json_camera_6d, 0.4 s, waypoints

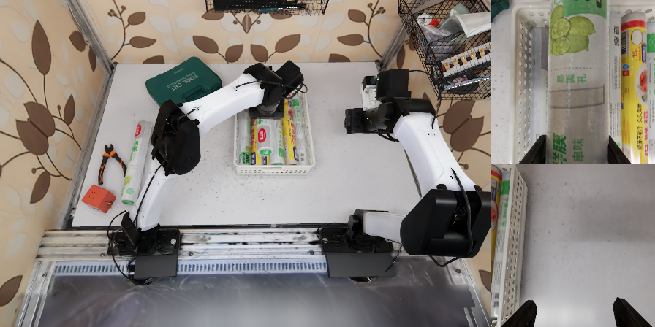R 328 -115 816, -1 -4 100, 100 -2 0, 70. L 59 -161 881, 0 3 100, 100 2 0, 47. Camera 839, 0 -48 -88
{"right": {"position": [0.328, -0.115, 0.816], "rotation": [-0.018, -0.999, -0.036, 1.000, -0.018, 0.005], "gripper": 0.070}, "left": {"position": [0.059, -0.161, 0.881], "rotation": [0.020, -0.999, 0.034, 1.000, 0.020, 0.004], "gripper": 0.047}}

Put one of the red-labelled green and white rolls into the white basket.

{"right": {"position": [0.328, -0.116, 0.816], "rotation": [-0.013, -0.999, -0.032, 1.000, -0.013, 0.005], "gripper": 0.070}, "left": {"position": [0.051, -0.148, 0.908], "rotation": [0.017, -0.999, 0.038, 1.000, 0.017, 0.004], "gripper": 0.036}}
